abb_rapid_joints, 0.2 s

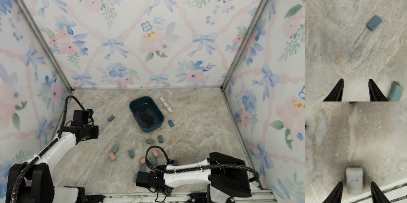R joints 79 93 48 -47 10 105, 73 -76 21, 16 -8 -98, -43 -90 0, 45. L joints -2 79 48 -29 -2 -2, 332 293 102, 50 0 -87, -1 -100 -1, 37. Camera -113 -22 907, 63 -2 -78, -2 -100 0
T_ROB_R: MoveAbsJ [79.2,93.1,48.1,-47.4,9.9,105.1], vmax, fine, tool0;
T_ROB_R: g_MoveTo 45.3;
T_ROB_L: MoveAbsJ [-2.4,78.7,48.0,-29.1,-1.9,-1.7], vmax, fine, tool0;
T_ROB_L: g_MoveTo 36.6;

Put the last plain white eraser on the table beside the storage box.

T_ROB_R: MoveAbsJ [78.8,94.5,48.0,-45.6,9.8,104.5], vmax, fine, tool0;
T_ROB_L: g_MoveTo 36.5;
